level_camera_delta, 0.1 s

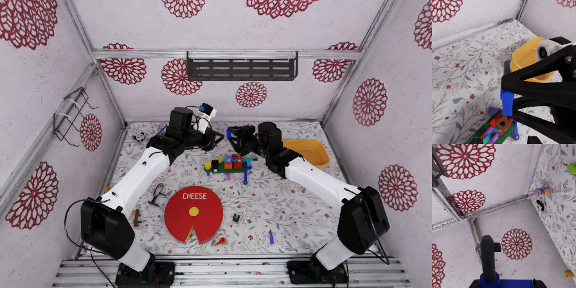R 60 603 549, -67 28 68, 2 93 -36, 35. L 7 582 521, 71 46 53, 68 -27 -68, 32. Camera 885, 0 77 64, 100 0 0

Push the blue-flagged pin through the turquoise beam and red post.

R500498501501500500489 L500500500500500500501
